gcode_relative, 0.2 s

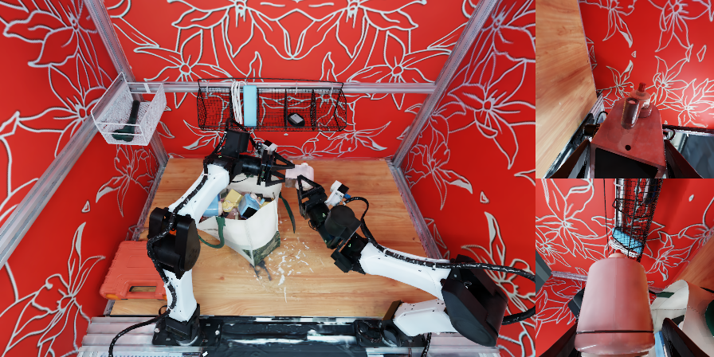R 339 -34 302, 90 42 10, 15 -8 -98, 67. L 380 4 314, -7 -98 -18, -5 -18 98, 62. Camera -135 67 880, 65 0 -76, 0 -100 0

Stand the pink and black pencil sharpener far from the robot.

T1 G91 G1 X0.0 Y-0.1 Z0.3 A-0.1 B-0.2 C0.0 S26.3
T2 G91 G1 X0.0 Y0.0 Z0.0 A0.0 B0.0 C0.0 S21.1
